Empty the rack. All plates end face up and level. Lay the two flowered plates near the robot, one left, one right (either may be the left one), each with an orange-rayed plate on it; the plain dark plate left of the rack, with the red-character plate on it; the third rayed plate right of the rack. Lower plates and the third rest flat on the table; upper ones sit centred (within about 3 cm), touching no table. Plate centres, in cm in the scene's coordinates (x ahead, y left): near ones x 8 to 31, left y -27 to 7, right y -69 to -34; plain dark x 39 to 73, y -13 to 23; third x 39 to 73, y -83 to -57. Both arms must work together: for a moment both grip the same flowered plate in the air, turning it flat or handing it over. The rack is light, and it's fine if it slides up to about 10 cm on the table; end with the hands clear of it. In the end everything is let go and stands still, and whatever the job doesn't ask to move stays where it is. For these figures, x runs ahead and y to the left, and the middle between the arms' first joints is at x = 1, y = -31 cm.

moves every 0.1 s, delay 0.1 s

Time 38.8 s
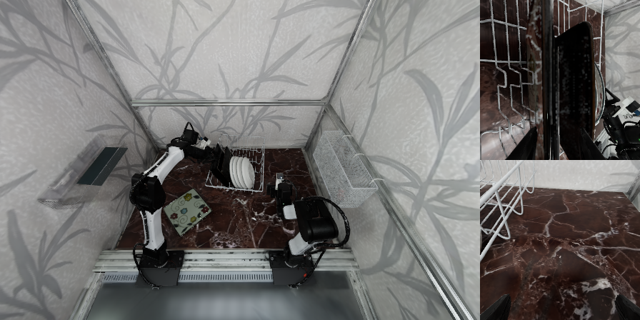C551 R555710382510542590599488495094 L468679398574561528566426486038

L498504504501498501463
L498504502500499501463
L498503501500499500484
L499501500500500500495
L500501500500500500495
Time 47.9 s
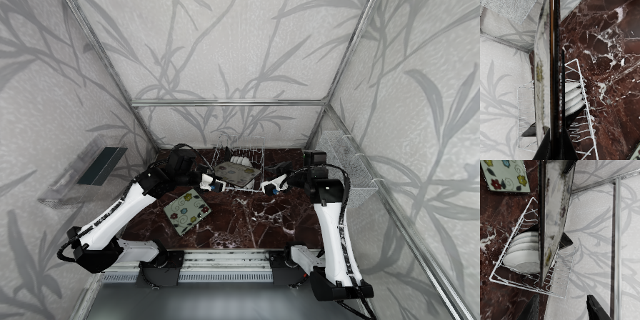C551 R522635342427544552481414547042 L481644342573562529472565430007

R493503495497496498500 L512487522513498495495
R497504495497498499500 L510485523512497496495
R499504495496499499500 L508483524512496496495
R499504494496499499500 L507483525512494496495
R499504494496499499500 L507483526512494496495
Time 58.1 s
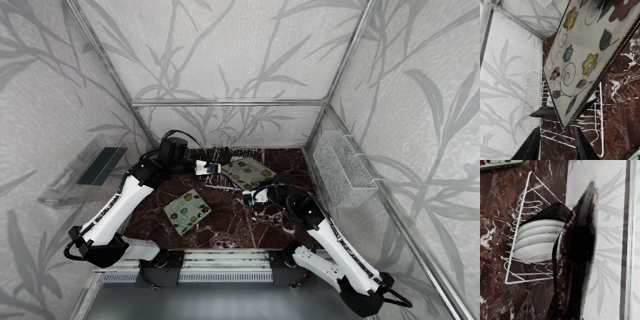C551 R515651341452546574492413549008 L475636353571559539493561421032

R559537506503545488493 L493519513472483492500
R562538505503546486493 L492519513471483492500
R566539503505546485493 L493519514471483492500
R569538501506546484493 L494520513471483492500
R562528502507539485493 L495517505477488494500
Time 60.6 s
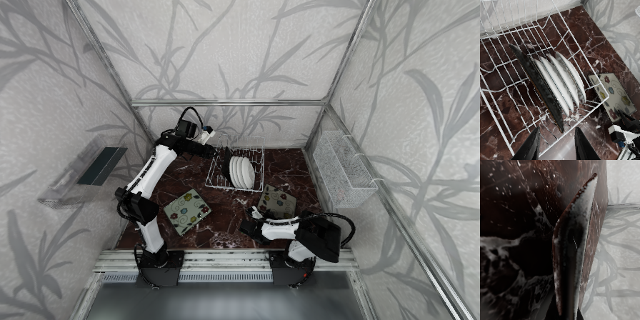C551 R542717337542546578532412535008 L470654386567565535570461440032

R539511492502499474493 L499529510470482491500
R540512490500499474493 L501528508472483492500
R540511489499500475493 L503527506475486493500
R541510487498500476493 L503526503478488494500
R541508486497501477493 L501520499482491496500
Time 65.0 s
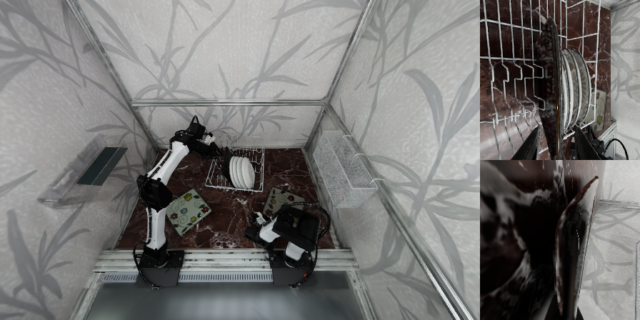C551 R552724335549535579511407535008 L474671395567569527574434486032

hold
hold
R500499500500500500514 L505505504499499500500
R500499500500500500507 L509511507499498499500
R500501500499501501516 L516519510498497499500
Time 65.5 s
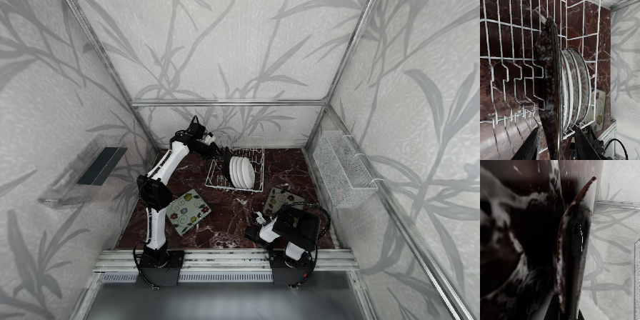C551 R552723336549533581511406532013 L474671395567569527573433487032

R500507497495501502508 L520528514498497500500
R500510496493501503521 L521532515
R500510496493501503515 L519533515
R499510493493501503508 L510523513
R497510490494501503500 L503513511501498501500
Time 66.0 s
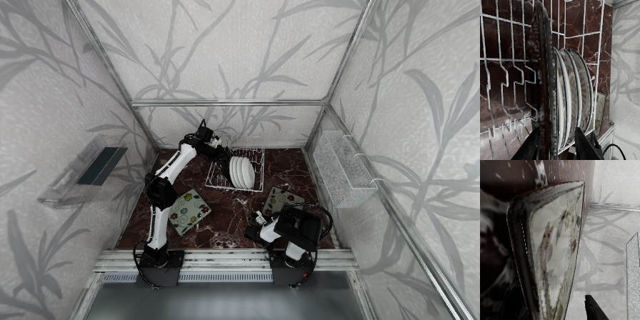C551 R551721337548530582509405530039 L482679397568569525573432489032

R496509488494502502500 L498507510502498501500
R496508487495502502500 L497506508502498501500
R498507486495503502500 L497507507
R500507484495504502500 L496506507
R500507483495504501500 L497503506501498502468
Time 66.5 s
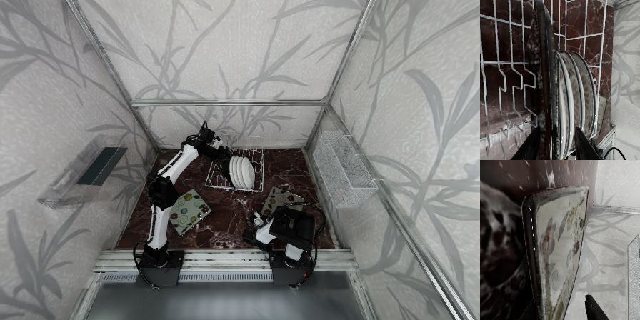C551 R548721334547532583510405531039 L483681398568568526573432489032

R501507482495505501500 L498503504501499501468
R502503481495505500500 L500502503500499501488
R503499480495506500500 L501501502500500500494
R505494479494507500500 L497492502500500495494
R507490479493507499500 L493484503501500490494
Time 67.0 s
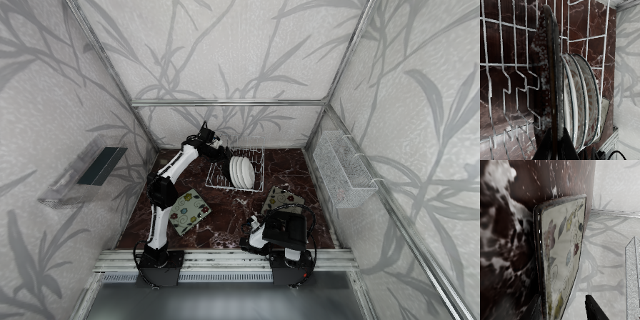C551 R543720331543531584510405530039 L483681399567569527574433489008

R507483481493508498500 L487471502501500486494
R505477483493509498500 L481459502500500482494
R500471486493509498500 L478450502500500481494
R499467487493509497500 L476441501500500480494
R504474488493508496500 L482443498501500482494
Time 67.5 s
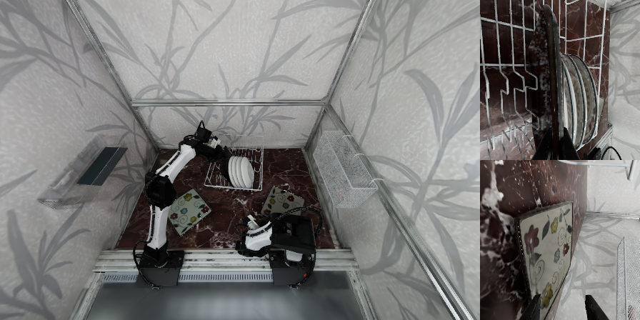C551 R538710328542532585513405530039 L479681400571566526570429490008

R509484488493508495500 L490444497502501483493
R514493488492508494500 L498444495504502484493
R512496489492508496500 L502445494506503485494
R509497489493507498500 L506445493507504486494
R507497490493507499500 L508446492507504487494
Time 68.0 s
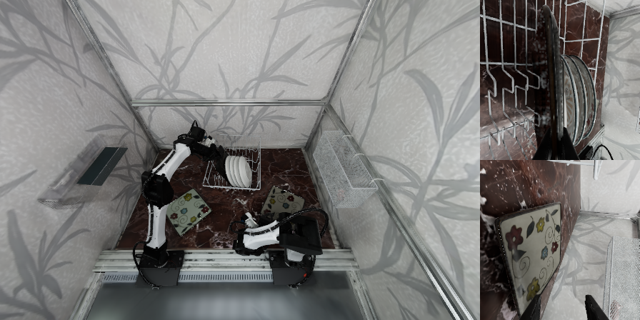C551 R536702328544532584511405530039 L474680402572564526567426496008

R508500490493507498500 L508447492507504487494
R509503490494508499500 L510450491508505488494
R511505490494508499500 L512456489507506489494
R511506490493507499500 L513467491506507491494
R510506490493507499500 L513480494504507492494
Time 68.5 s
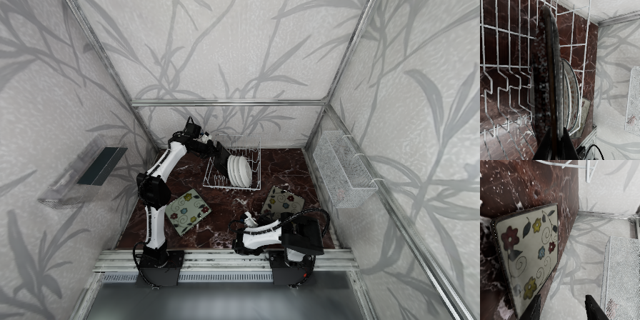C551 R535700328544531584510405530039 L472670402575559530563423495008

R510507490493507499500 L512492495502506494494
R509506491494507499500 L510499496501505496494
R507505492495505500500 L508500497501504497494
R505504494496504500500 L508501498501504497494
R503503496498503500500 L508501498501504497494
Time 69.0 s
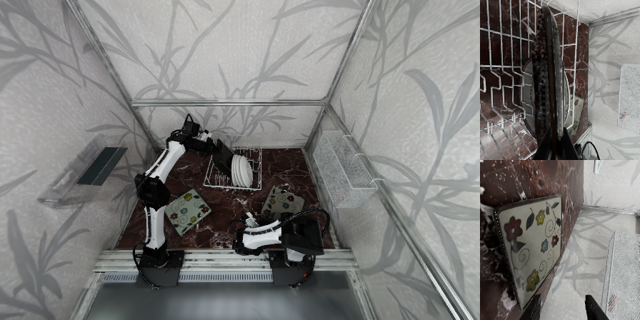C551 R537701326548535581511406534039 L473667401577556530561421493008

R502502498 L507501498501504497494
L507501498500503498494
L506501497500503498494
L505501497
L505501497
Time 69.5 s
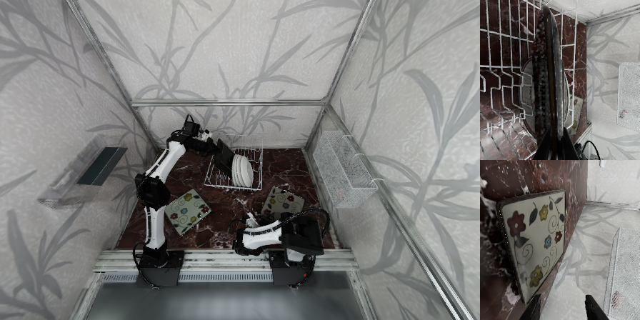C551 R538702325550536579513407535039 L474667401578555529559420491008

L504500497
L503500497
L503500497
L503500497
L503500497
L503500497
L502500497
L502500497
L502500497
L502500497
L502500497
L502500497
L496491498500500499494
L491482498501499499494
L483470498504498498494
L475458499506496498494
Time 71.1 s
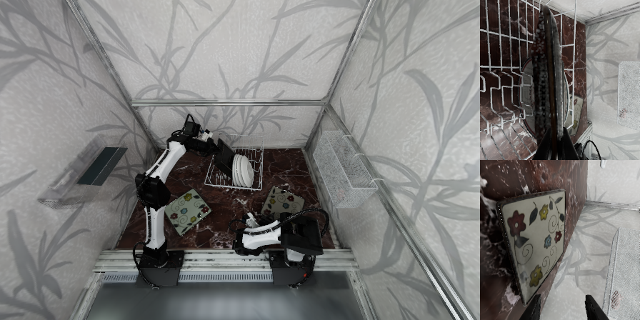C551 R538702325550536579512407535039 L474666401579554529559420489008

L468453496507495499494
L462448493509495501494
L456445488511494503494
L451447485511494506494
L446452480510493509494
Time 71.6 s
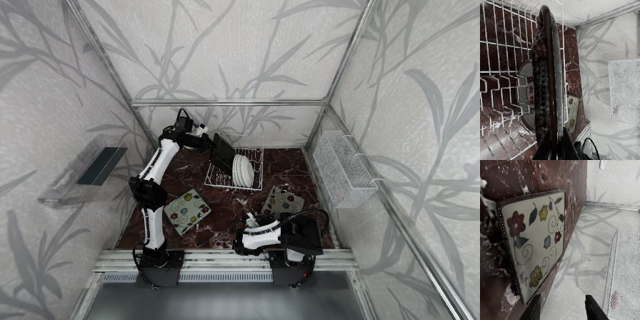C551 R538702325550536579512407535039 L469654399580550533557420482008

L442458479510492512494
L436472481511491517494
L432484484510490521494
L436496490508489522494
L433507493508489526494
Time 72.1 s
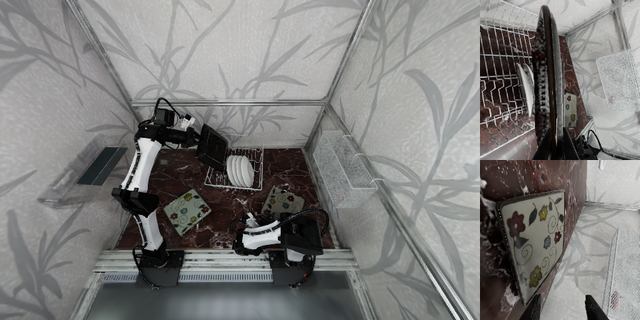C551 R538702325550536579512407535039 L458635389580546538559426467008

L429515495509489531494
L426524499510490536494
L425532503510491539494
L428541507509492540494
L439540508504491533494
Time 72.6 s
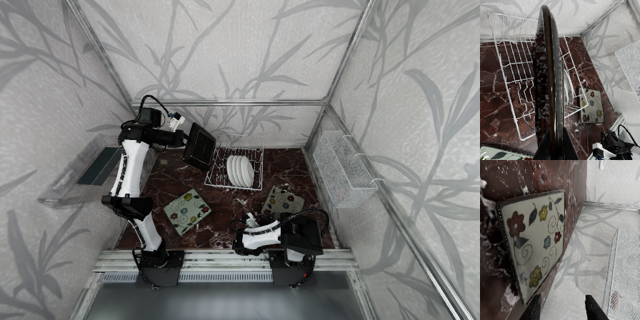C551 R538702325550536579512407535039 L445634385571555545571446455007

L439542511504491534494
L438541516507492536494
L433544518509493539494
L437533518509491533494
L436532522511492534494
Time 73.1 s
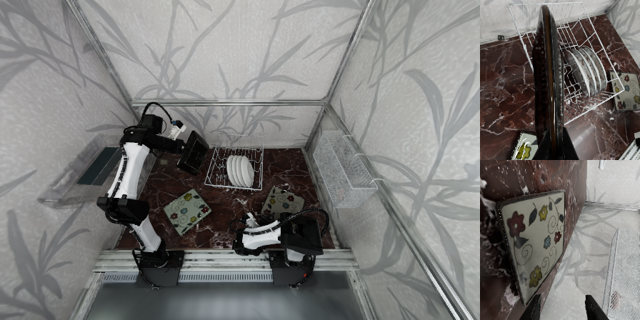C551 R538702325550536579512407535039 L437647385559568544578467447007

L435532524513493536494
L433536526515494539494
L430538528517494540494
L435527525514491534494
L433523527516491534494
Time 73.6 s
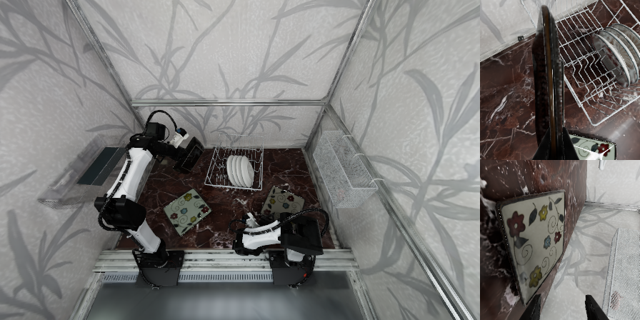C551 R538702325550536579512407535039 L430660389547573549577492437007

L432521529518492535494
L430526531521493538494
L435519526517490533494
L433518529518489534494
L432515531521490535494
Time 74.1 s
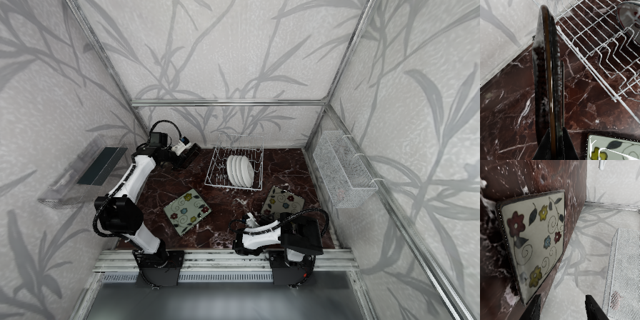C551 R538702325550536579512407535039 L424672393538574556570516431007

L429518533524491537494
L433509528520488532494
L432507530521487532494
L432505532524488533494
L431510534526488535494
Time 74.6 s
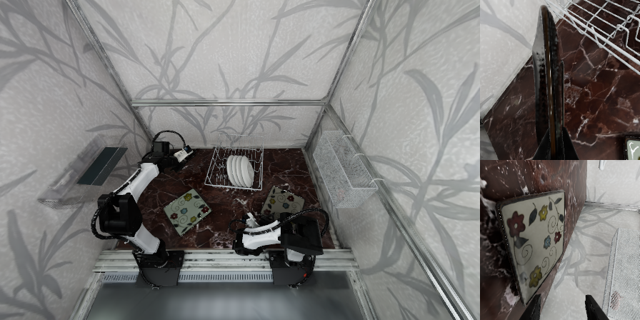C551 R538702325550536579512407535039 L419683398531570564559540429007

L429513533526488536494
L433502530522485530494
L433502532523485530494
L433507534523484530494
L432517533524484531494
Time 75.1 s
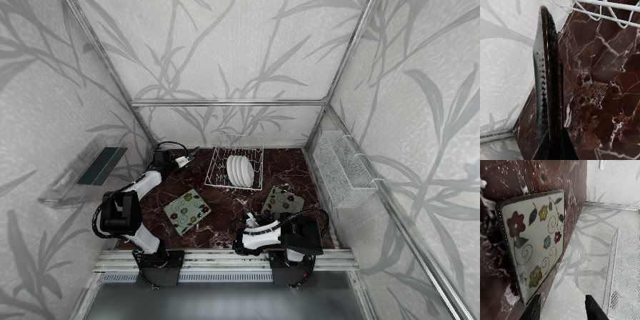C551 R538702325550536579512407535039 L414690404526560576542564435007

L431524530522484531494
L432523528522483530494
L433516529523483528494
L436510529524482526494
L437507529524482525494
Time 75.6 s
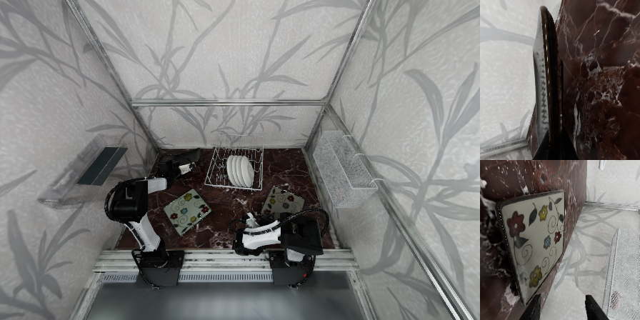C551 R538702325550536579512407535039 L410706410522553582523579443007

L440506524521481521494
L442508518517480517494
L443508513513479514494
L445507510511478512494
L445505508509478511494
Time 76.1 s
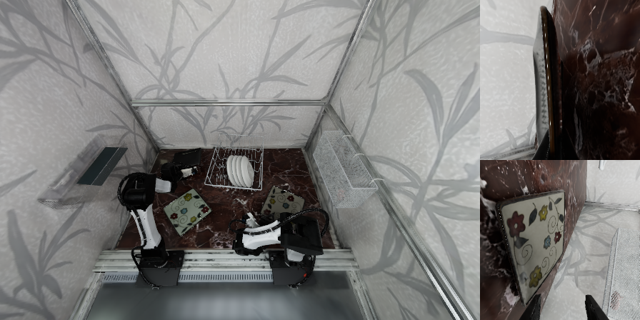C551 R538702325550536579512407535039 L408716415520546587513586451007

L445500507509477510494
L445499507508477510494
L445500506508477510494
L445503506507477510494
L445505505507477509494
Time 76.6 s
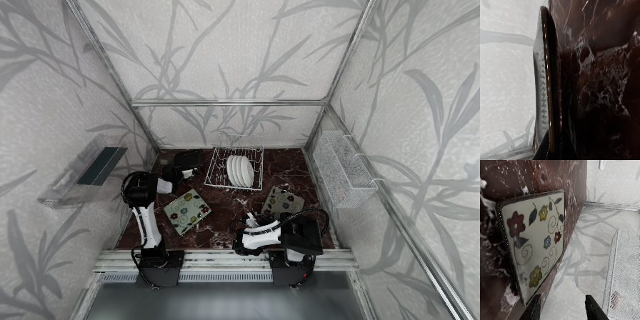C551 R538702325550536579512407535039 L408718416520544587512587453007

L445507505506477509494
L446508504505477509494
L445508503504477508494
L446507503503477508494
L446506502503477508494
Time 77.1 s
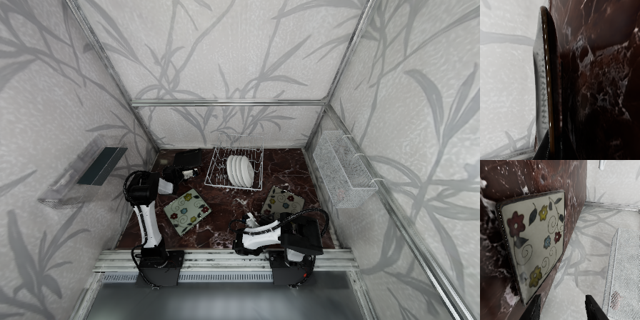C551 R538702325550536579512407535039 L408720417520542588511589455007

L446506502503477508494
L446506502503477508494
L446506502503477508494
L448505502502477507494
L455503501501478506494
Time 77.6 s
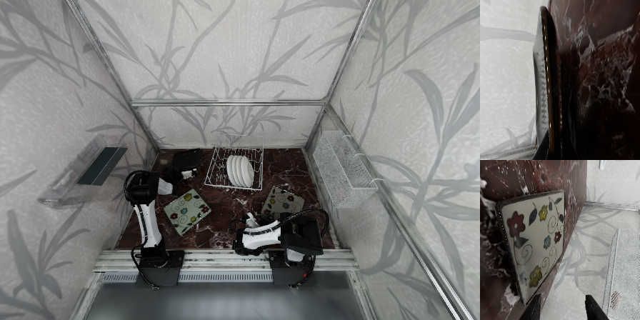C551 R538702325550536579512407535039 L404720417517541590510590457007

L465501500501481505494
L475500500500484505494
L481499500500487504494
L484499500500489503494
L487499500500491503494
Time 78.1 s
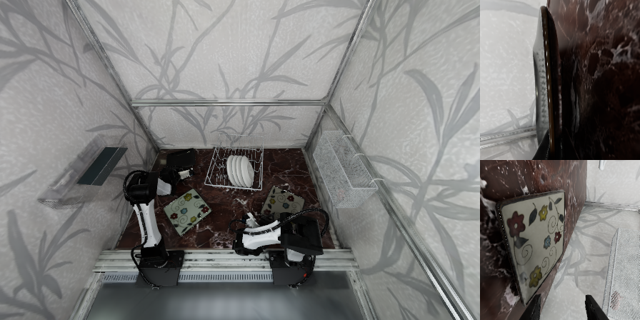C551 R538702325550536579512407535039 L397721417506541591512590459007

L491499500501493503494
L493498500501495502494
L496498500501497502494
L498498500
L501497501
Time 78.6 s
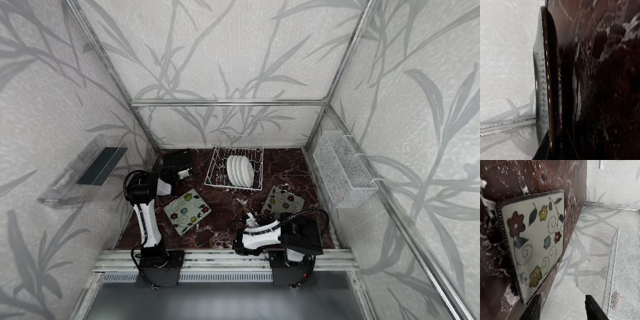C551 R538702325550536579512407535039 L393722417498541591513590459007

L502497501
L502497501
L502497501
L502497501
L502497501
L502497501
L501497501
L500497501
L500497501501501500514
L500497501501501500510
L500498500500501499521
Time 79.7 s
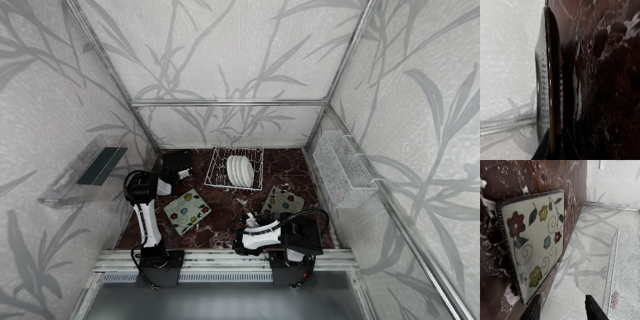C551 R538702325550536579512407535039 L393721417498540592513591461013

L501505498496501499512
L501509497495501499524
L501510497494501499517
L501509488494500499509
L502507480495500499500
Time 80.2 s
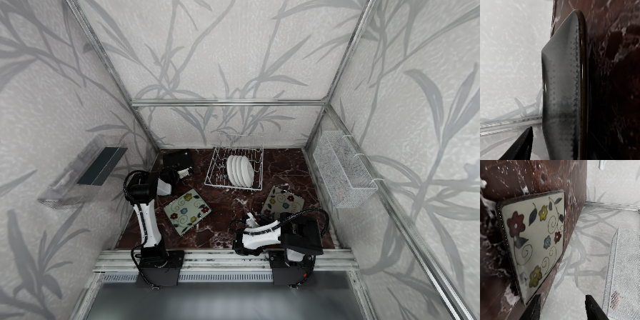C551 R538702325550536579512407535039 L393719417498538592512592462046

L503505473496500499500
L502501471
L502489473
L502481473
L507476475494499494500
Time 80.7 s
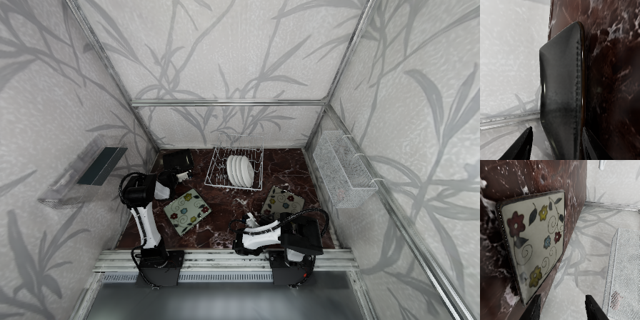C551 R538702325550536579512407535039 L394716409498538593512592462046

L512482475489499489500
L519501475481498482500
L525520474474499478500
L528534476469498475500
L527535478467498474500
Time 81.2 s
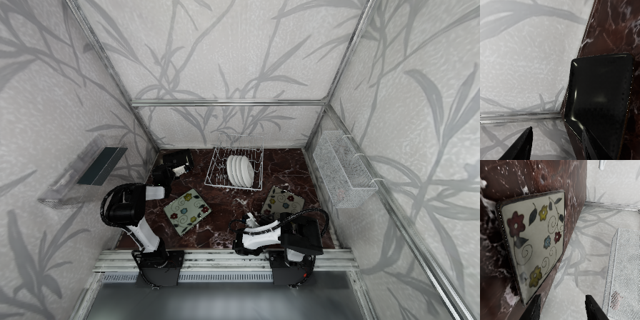C551 R538702325550536579512407535039 L400696405503535594523591465046

L527529481469496474500
L527526480469496474500
L529526478469496474495
L529526477468496474495
L529525476468496475500
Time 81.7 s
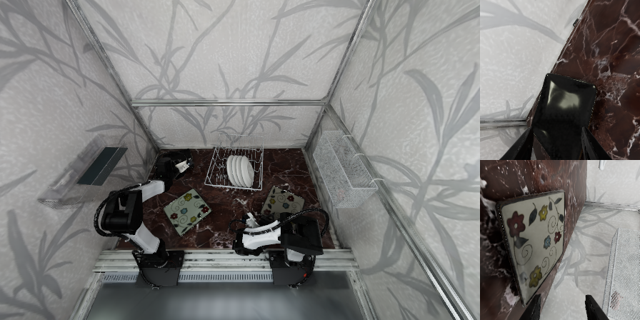C551 R538702325550536579512407535039 L410695404515552584547571448043

L530522475469496475500
L530520474469496476500
L531519474469495476500
L531517474468495477500
L532517474468496477500
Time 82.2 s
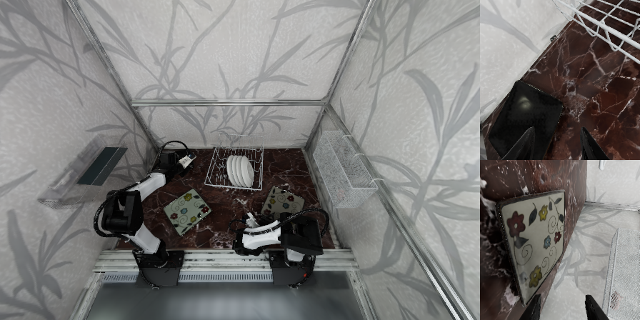C551 R538702325550536579512407535039 L422692401530561573565543437042

L532519473467496477495
L532523472465496478495
L532526472464496478500
L532527472463497479500
L532525472463497479500
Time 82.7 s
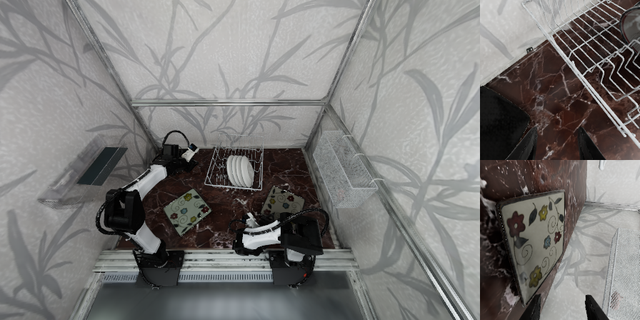C551 R538702325550536579512407535039 L435685399546564562574511434038

L532523472464497479500
L533521472464497479500
L533519472463497480500
L534517474463498480500
L534516475463498481500
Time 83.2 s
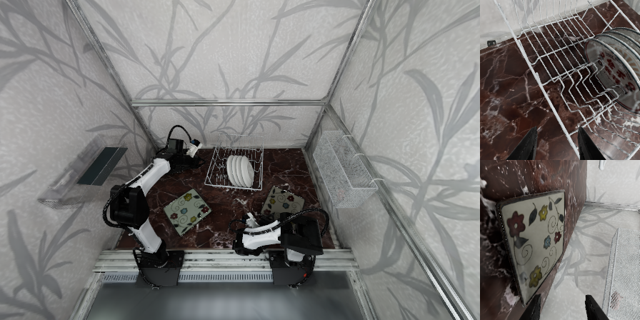C551 R538702325550536579512407535039 L448681396562562548573475437038

L534517474463498481500
L534516475462498481500
L535516476462498481500
L536515478462499482500
L526519479468500488500
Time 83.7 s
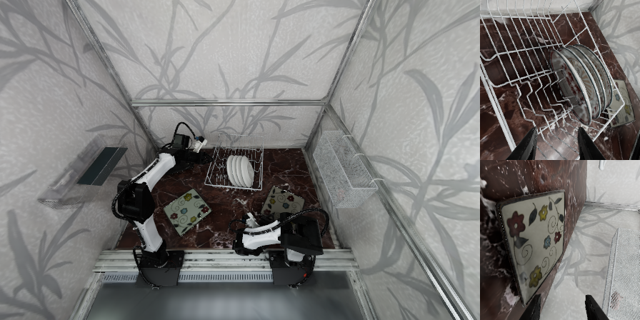C551 R538702325550536579512407535039 L461676394577555534564443448038

L524521480470500490500
L522522482471500492500
L522522484472500492500
L519522486475501494500
L515525486477501496500
